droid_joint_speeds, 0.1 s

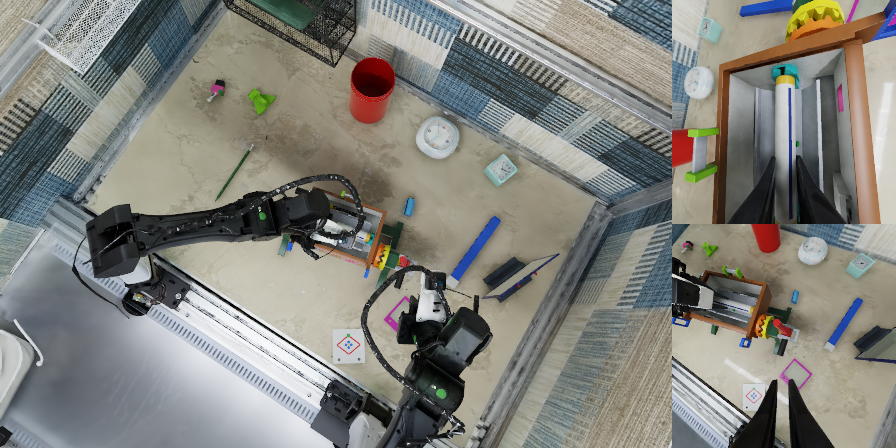R joints -3 64 69 -64 -23 -24, 266 -251 240, 48 37 -79, 50 -86 -11, 13. L joints -43 101 74 -27 4 39, 326 -16 124, 37 -44 -82, -93 -18 -32, 20. Camera 163 -126 1189, 16 9 -98, 53 -85 0

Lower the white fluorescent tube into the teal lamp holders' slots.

[0.00, 0.00, 0.00, 0.00, 0.00, 0.00, 0.86, 0.00, 0.00, 0.00, 0.00, 0.00, 0.00, 1.00]
